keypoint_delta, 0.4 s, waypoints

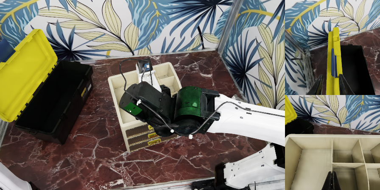R 6 451 353, -23 50 84, 95 -5 29, 2. L -495 388 488, 21 57 79, 97 -2 -25, 27. Camera 774, 0 80 60, 100 0 0

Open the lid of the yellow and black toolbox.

R443501543459505474447506479 L500500500504500499496501501
